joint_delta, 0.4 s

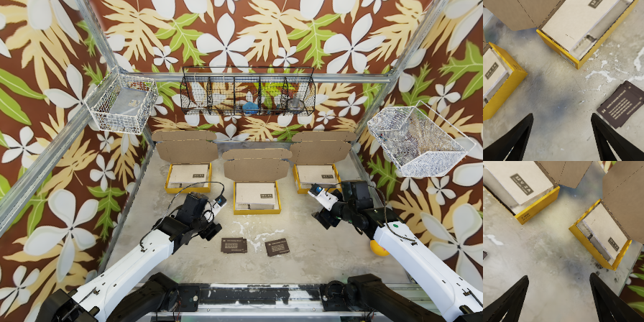R joints 8 62 40 -33 -7 -39, 277 -243 128, 54 21 -82, 68 -68 28, 84. L joints -27 62 34 -27 0 22, 247 181 99, 51 -25 -82, -70 -68 -22, 84. Camera -50 64 802, 63 0 -77, 0 -100 0

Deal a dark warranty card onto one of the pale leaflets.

R583595619294545425490 L405617602328490537490
